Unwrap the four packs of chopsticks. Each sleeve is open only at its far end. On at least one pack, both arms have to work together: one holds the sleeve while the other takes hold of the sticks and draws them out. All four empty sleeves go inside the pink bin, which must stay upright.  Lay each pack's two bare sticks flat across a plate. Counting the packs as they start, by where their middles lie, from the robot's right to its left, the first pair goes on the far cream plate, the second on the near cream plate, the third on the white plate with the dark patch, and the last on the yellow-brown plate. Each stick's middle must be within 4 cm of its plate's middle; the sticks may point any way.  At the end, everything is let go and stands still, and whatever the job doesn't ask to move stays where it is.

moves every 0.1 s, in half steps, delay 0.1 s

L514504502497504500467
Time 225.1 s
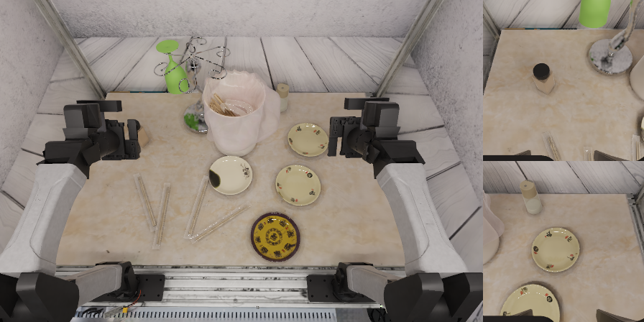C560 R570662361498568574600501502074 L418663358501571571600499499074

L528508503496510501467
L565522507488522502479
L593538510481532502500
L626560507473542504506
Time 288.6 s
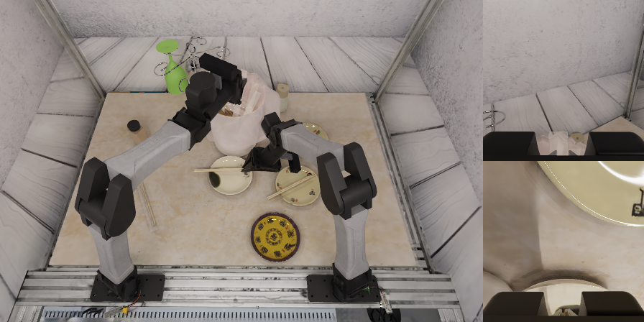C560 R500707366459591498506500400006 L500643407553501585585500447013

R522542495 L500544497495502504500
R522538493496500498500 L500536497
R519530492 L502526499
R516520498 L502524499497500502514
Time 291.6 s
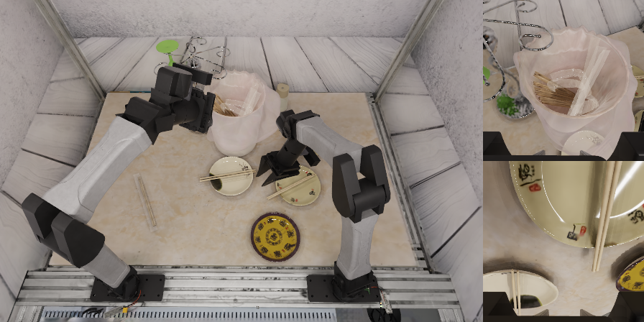C560 R515698351466592480542496409036 L470653376535565567591495458040

R500448487505492506500 L344592466461438506500
R497452493507496505500 L347592459461436506500
R495452497508498507500 L351584448464434503500
R496454498508498507500 L354572442467434503500
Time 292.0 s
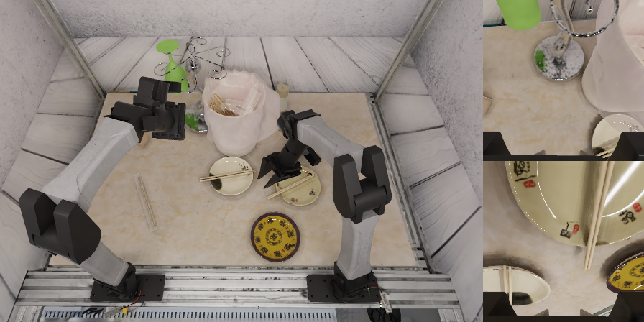C560 R516697349466591477546495411036 L448671374514580558599491488040

R494458499508500507500 L358568434470434504500
R496470501505500503500 L363564428473434504500
R499488498 L377566432477440503500
L389566441483446504500
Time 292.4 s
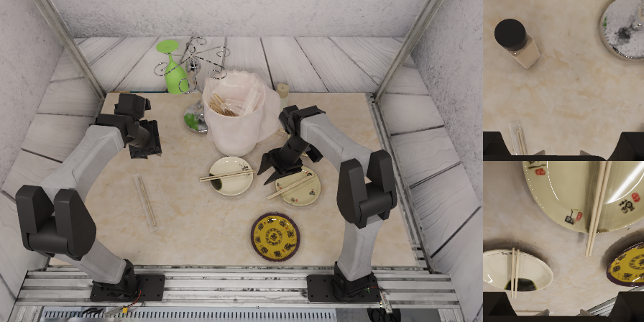C560 R515691350464591481547501412036 L426688365497590542597493522040

R500508497 L416560459488460504500
R499508498 L437554479494470505500
R499508498 L461538496499482506500
R499508498 L474532500499488506500
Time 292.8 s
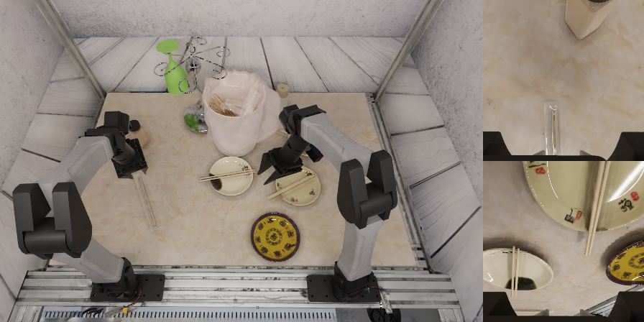C560 R515691349464591481547500412036 L414700356490595530591497540040

R499508498 L483514501499492506500
R499508498 L485502504502492506500
R500508500 L485494507504492505500
R502506499 L484492505504492505500
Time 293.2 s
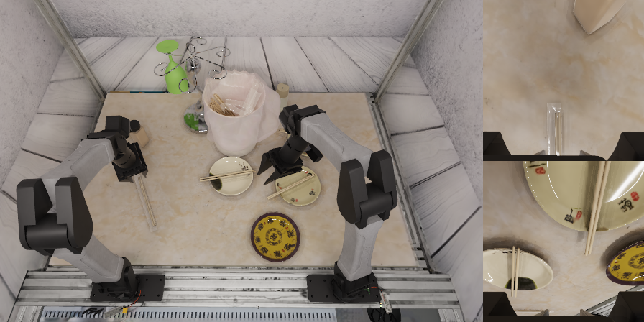C560 R515691349464591481547500412036 L413704356489595528591498542040

R502506499 L485494504502494506500
R500506497 L487494503502494506500
R502506499 L488494502502494506500
R502506499 L491494502
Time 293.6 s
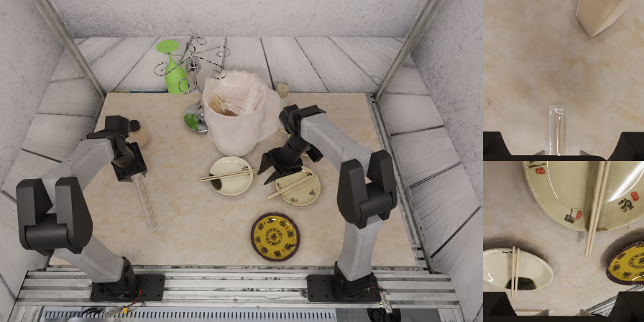C560 R515691349464591481547500412036 L413704356488595528590499543040

R502506499 L494494502
R500506497 L497494502
R502506499 L500494503
R502506499 L500494503
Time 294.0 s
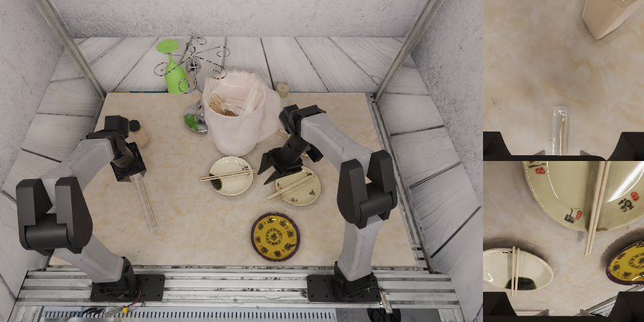C560 R515691349464591481547500412036 L412703356485595528589500545040

R502506499 L501494502
R500506497 L501494502
R502506499 L501494502
R500504500 L501494502
L501494502
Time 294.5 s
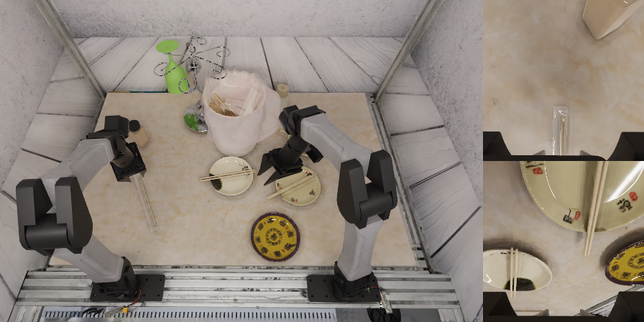C560 R515691349464591481547500412036 L412703356485595528589500545040

L501496502
L501496502
L501494502
L501494502
L498502514504502499500
L496508527510504500500
L492524535510504500500
L487544536507504499500
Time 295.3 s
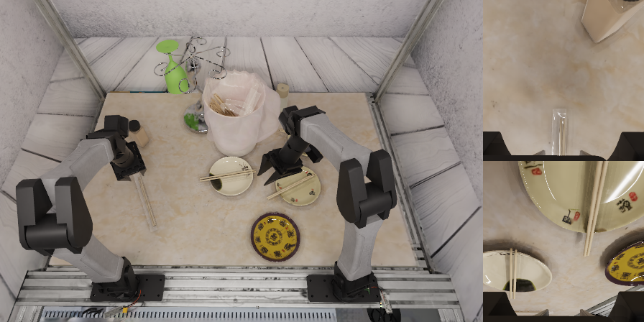C560 R515691349464591480546499411036 L411703358485594531589499545040

L488562520499504498500
L491580505490506497500
L497576490486506498500
L502566483486506498500
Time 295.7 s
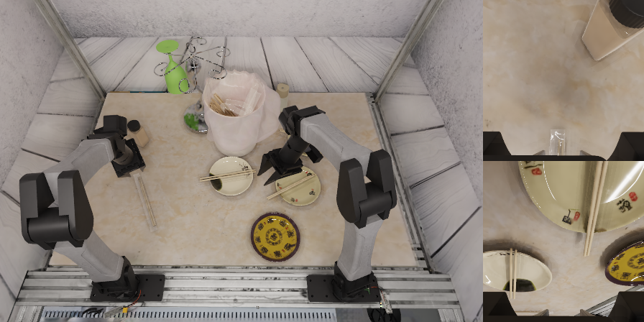C560 R515691349464591480546499411036 L409708362484593534588498547040

L505550483488506497500
L505542483490506497500
L505540483489506496500
L506538482488506497500
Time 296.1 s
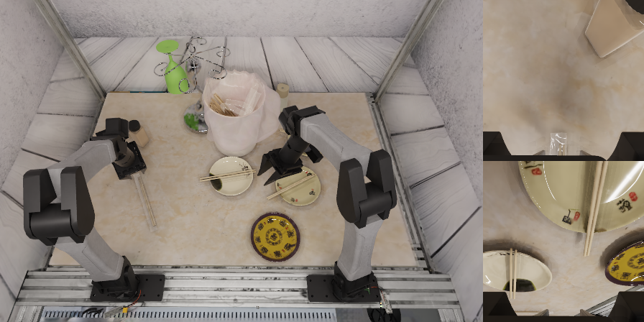C560 R515691349464591480546499411036 L409710362484593533588498547040

L506536482488506497500
L505536483488506497500
L505536483488506497500
L505530483490506497500
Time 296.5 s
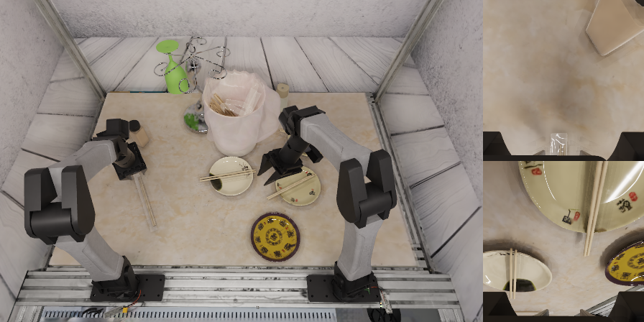C560 R515691349464591480546499411036 L409712362484593532589499546040

L503518488494504499500
L502506496
hold
hold
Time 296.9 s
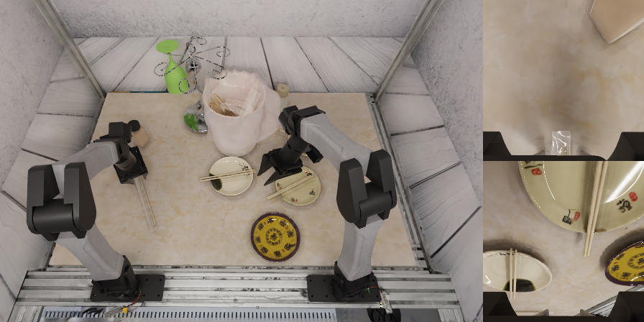C560 R515691349464591480546499411036 L409715360485595529590501545040

hold
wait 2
L500500500500500500495
L500500500500500500495
L500500500500500500492
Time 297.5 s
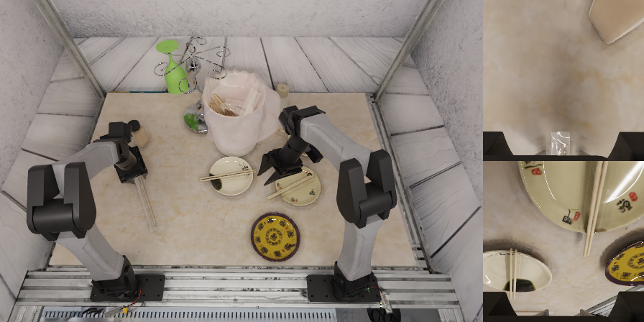C560 R515691349464591480546499411036 L409715360485595529590500544035

L502500499500500500492
L502500499500500500492
L500500500500500500492
L500500500500500500492
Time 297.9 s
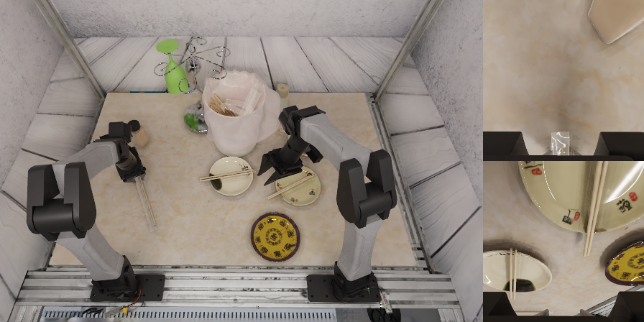C560 R515691349464591480546499411036 L409715360485595529590500544021

L502500499500500500492
L502500499500500500495
L500500500500500500495
L500500500500500500495
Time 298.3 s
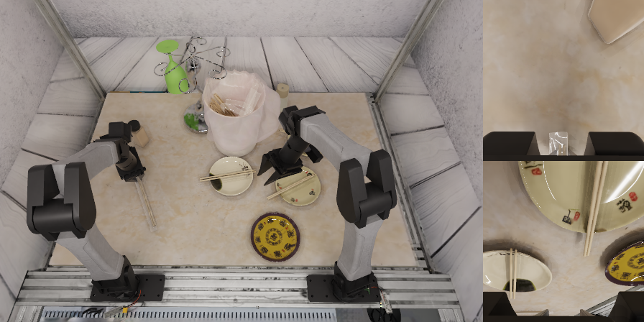C560 R515691349464591480546499411036 L409715360485595529590500544012

L500500500500500500495
L500500500500500500495
L501476507504500499506
L500452516510500500500
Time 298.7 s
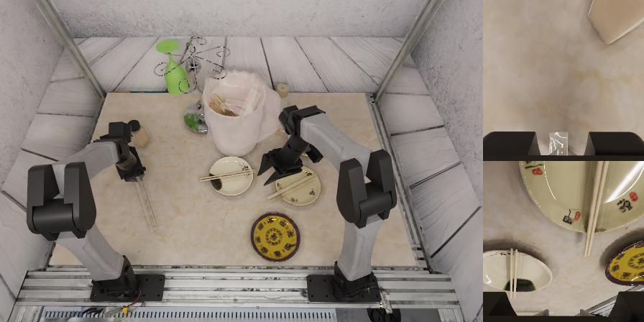C560 R515691349464591480546499411036 L409715360485595529590500544012

L516432508508510501500
L533414499507520502500
L569414478500548503500
L602424462491572502500
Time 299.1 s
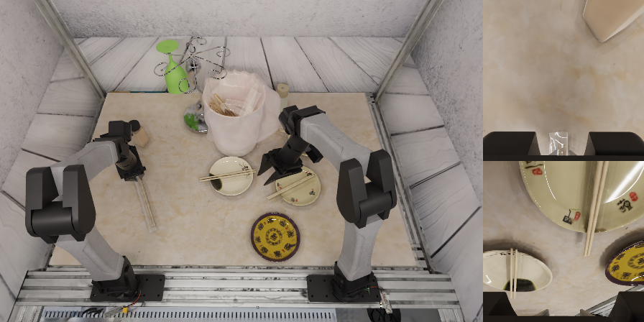C560 R515691349464591480546499411036 L411711359486594530592501540012

L632450435481596505500
L644468418475610504500
L646472407477616506500
L641468400478618505500
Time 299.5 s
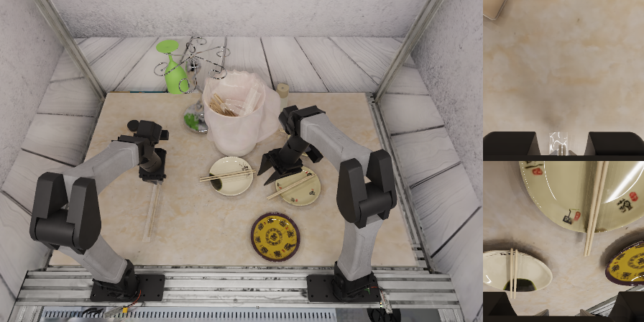C560 R515691349464591480546499411036 L432707352498597526600504492012

L630466394479614506500
L622464390479610506500
L600454392478596510500
L584444400475584517500
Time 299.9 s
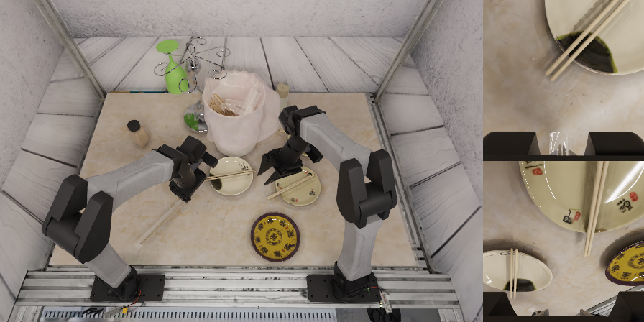C560 R515691349464591480546499411036 L456706336507599512577502436012

L561442428474560526500
L539454446470542537500
L515476468471524541500
L496490483476512540500
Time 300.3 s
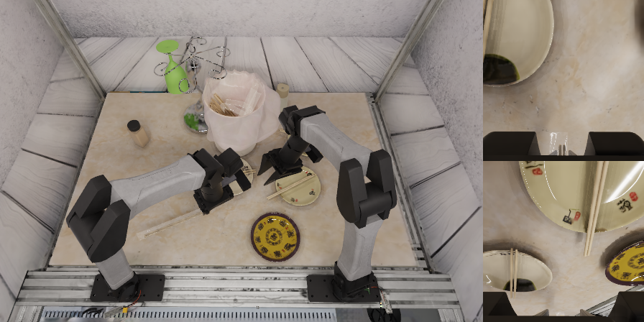C560 R515691349464591480546499411036 L471701327500600499550499413012

L496494498489506522500
L506494511501504504500
R491500502501502502500 L517492522515504483500
R483502504501506502500 L531496532525504467500
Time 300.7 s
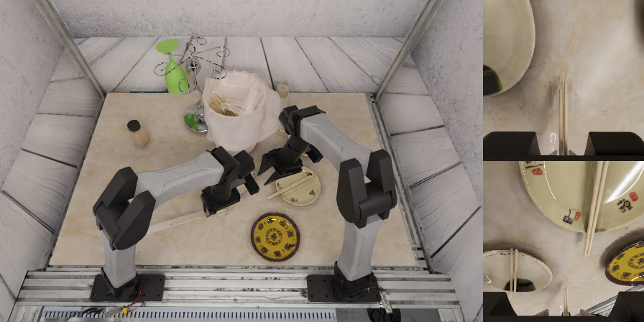C560 R515691349464591480546499411036 L473703326491599492548497412012

R462504497502508503500 L527496524529504456500
R443506489504508502500 L523486520533504445500
R426512472 L521474517532502444500
R421514458501502502500 L518464516529500446500
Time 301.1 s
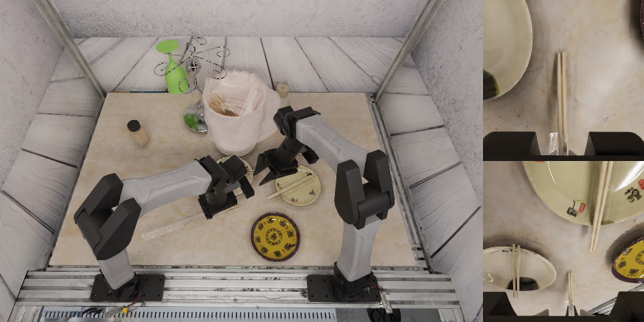C560 R510692349464591482544499410036 L472706325506600501546498411012

R434512456500500503500 L522460518526500456500
R444504463502498503500 L518462516521500465500
R464500475 L516468513514502476500
R478496482 L509476511510500484500
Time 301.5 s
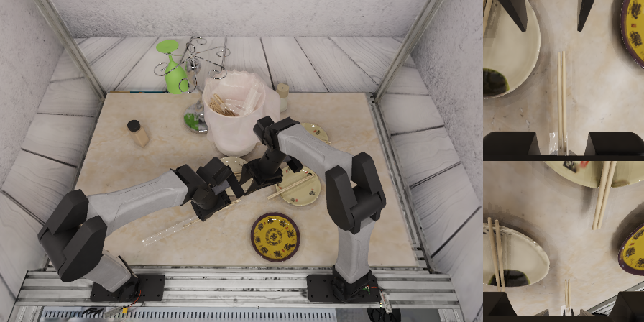C560 R500695342466592479547497412036 L472704325523597510547498412012

R488494489 L507480509507500489500
R495492491 L503480507507500492500
R497490493504500505500 L503478507507500492500
R495490491504498505500 L503478507507500492500
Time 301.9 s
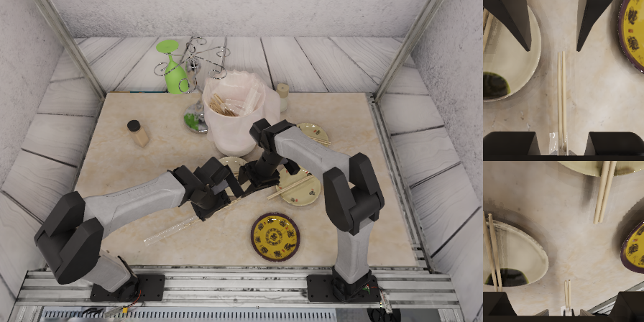C560 R498696341466592479546497411036 L472704326526596511547498412012

R495488491504498505500 L503478507507500492500
R495488491504498505500 L502478506507500492500
R497488493504498505500 L502480506505500493500
R498488494 L501488504
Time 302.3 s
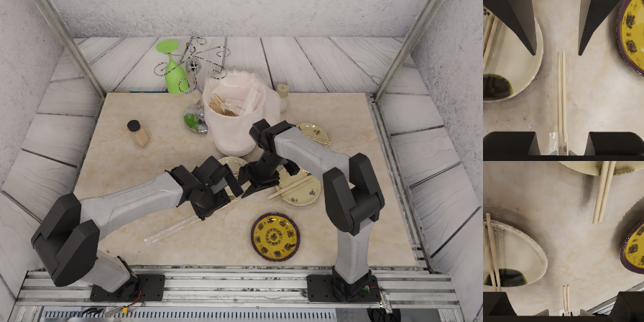C560 R498696340466592479546497411036 L473702326528595513547498412012

R496488498
R497492500
hold
hold
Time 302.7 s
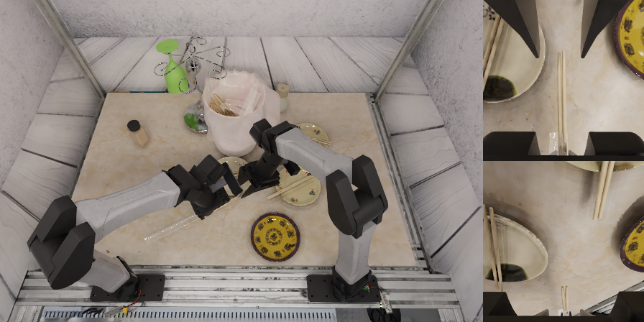C560 R498695340465592481546499411036 L473701327529595514547499411012

hold
R488504502501502502500 L500500500500500500508
R478510505502506503500
R464520500502506503500
R454530493502506503500
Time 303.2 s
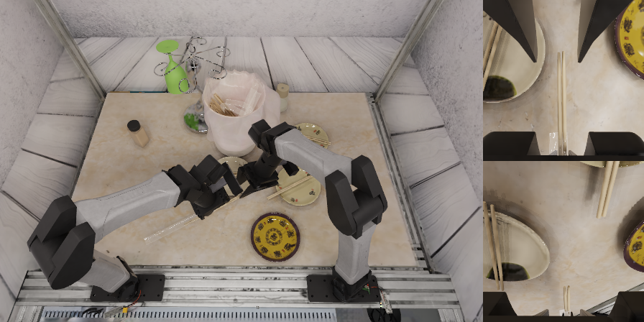C560 R496695340464591482546501411036 L473701327529595514546498411012

R455538485500502503495
R458544477497502500495
R472542481495502497495
R480540485493502495500
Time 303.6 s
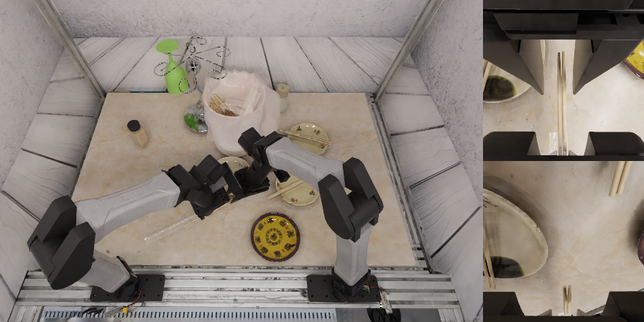C560 R490699336463591483547503412029 L473701327529595514546498411012

R491534495493502495500
R498534497493504495500
R502534499492504493500
R503534498492502493500
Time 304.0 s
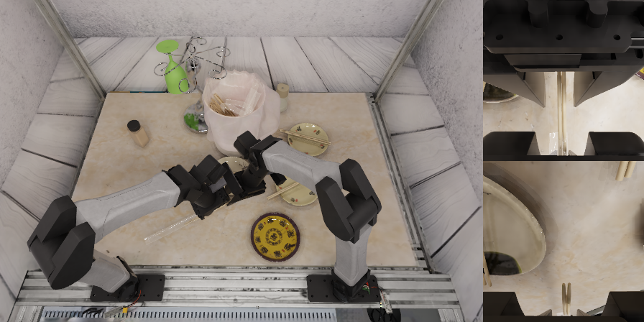C560 R487700335462591483547503412029 L473701327529595514546498411012

R502530499492502493495
R502530499492502493495
R502526499493502495495
R502518499496502498495
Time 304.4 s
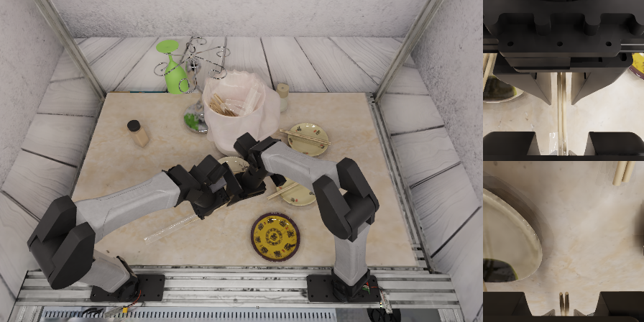C560 R488702334464591481547501412021 L473701327529595514546498411012

R500506500499500498495
R501502502500500500495
R500500500500500500495
R500500500500500500495
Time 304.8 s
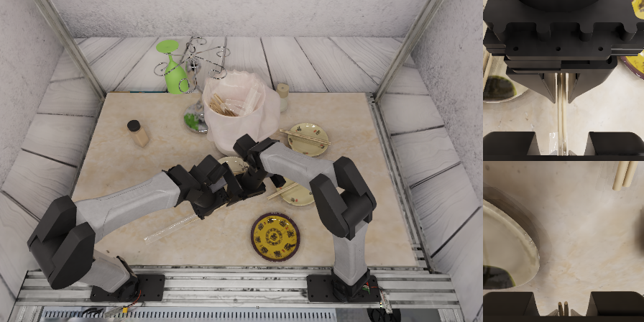C560 R488703334464591481546499411014 L473701327529595514546498411012

R514500502500496500495
R525500503500492500495
R551498513500490500495 L499500498
R574496523499488498495 L499498498
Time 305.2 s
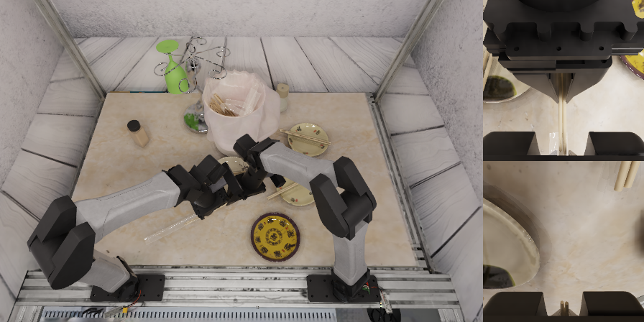C560 R488703335464591481547500412006 L473701327529595514546498411012

R602494538498490497495 L492498496
R614492547498492497495 L488496494502502499500
R610486545500496500508 L481496489
R603480543505498503500 L479500486
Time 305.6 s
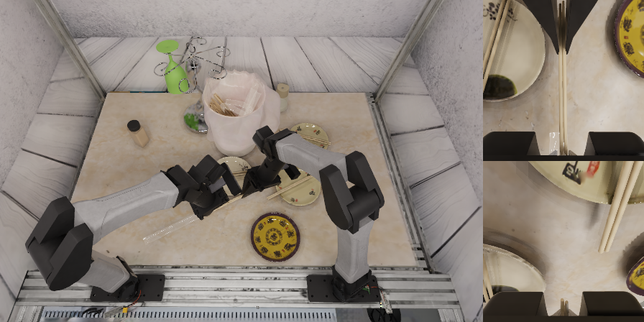C560 R502704342464591480547500412006 L472701326530594514546499411012

R592470513508502504500 L482498487
R583462485511504504500 L484498487498500501500
R577462436510504503500 L497468502503498495500
R574460413511504504500 L505442516508494488500
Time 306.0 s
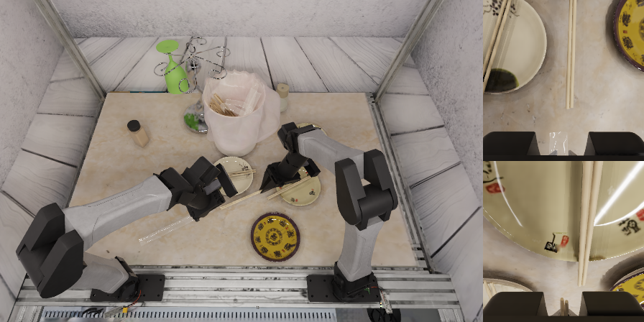C560 R517704344463591481543498410006 L470700326531594515546499411012

R572466404511506504500 L514394540518490478500
R570476405511506504500 L526352558525488470500
R563492419511508501500 L533320573531484462500
R555504431511506501500 L532312575534482460500
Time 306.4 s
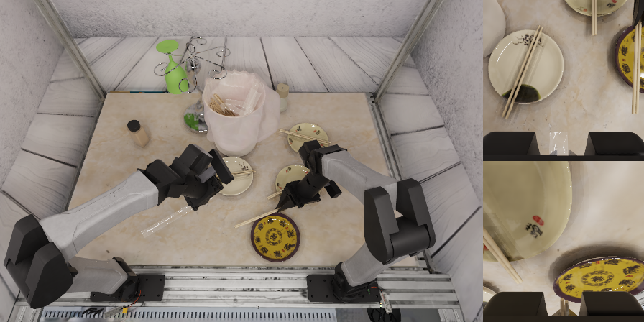C560 R528701326463591482538498407006 L472685333541587528550504414012

R541516455510506503500 L528316570533480458500
R532522469508504501500 L527320568532480457500
R520520487508502501500 L526314574537478450500
R511512494508498501500 L527304581542476443500
